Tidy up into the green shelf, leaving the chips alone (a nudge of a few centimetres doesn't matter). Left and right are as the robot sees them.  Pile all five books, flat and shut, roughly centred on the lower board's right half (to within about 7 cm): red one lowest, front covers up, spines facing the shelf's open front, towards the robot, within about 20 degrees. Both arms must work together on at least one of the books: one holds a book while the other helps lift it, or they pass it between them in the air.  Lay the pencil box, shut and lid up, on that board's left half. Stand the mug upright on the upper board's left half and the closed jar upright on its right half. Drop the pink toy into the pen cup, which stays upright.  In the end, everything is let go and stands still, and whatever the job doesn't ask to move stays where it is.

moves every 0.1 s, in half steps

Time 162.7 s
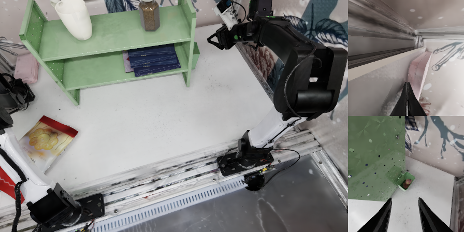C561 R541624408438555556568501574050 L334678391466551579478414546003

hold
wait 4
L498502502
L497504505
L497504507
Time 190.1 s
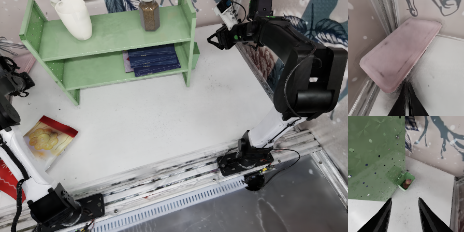C561 R541624408438555556568501574050 L331677393457569559581501558007

L497492505
L499492506
L499492506
L499492506
L499494504
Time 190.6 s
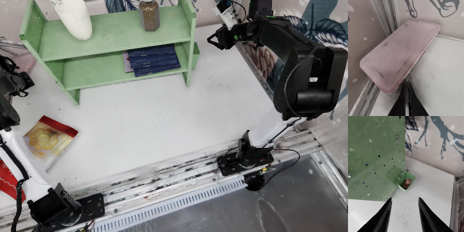C561 R541624408438555556568501574050 L331676393458568560582500557007

L498496502
hold
hold
hold
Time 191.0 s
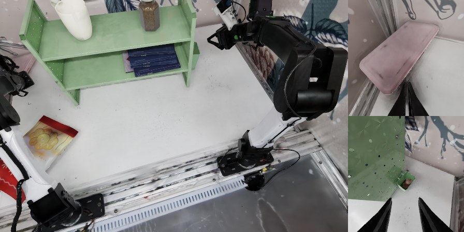C561 R541624408438555556568501574050 L331676393458568561582500557007

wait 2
L504498491497504505500
L511492485494510512500
L519484473487522523500
L522466462482534537500
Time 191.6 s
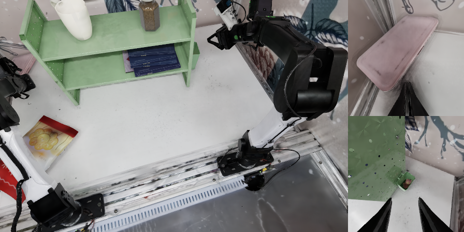C561 R541624408438555556568501574050 L332678391459568560586507551007

L511446459475550553513
L497436460471562564513
L479430464470572575518
L473426463467578581511
